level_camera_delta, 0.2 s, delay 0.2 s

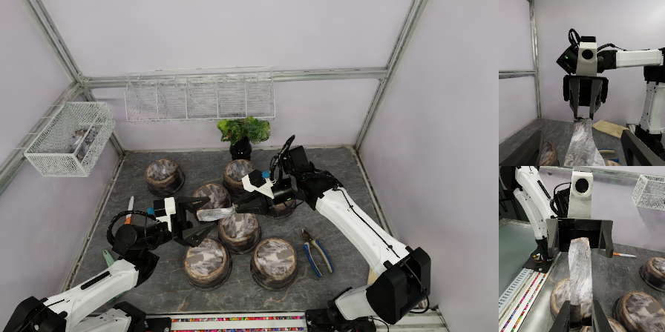R -38 572 356, -94 26 -21, -23 -6 97, 22. L -120 570 337, 92 -31 25, 27 2 -96, 75. Camera 893, -2 76 65, 100 2 0

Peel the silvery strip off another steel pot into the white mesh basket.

R500500500500500500489 L500506501498498501425
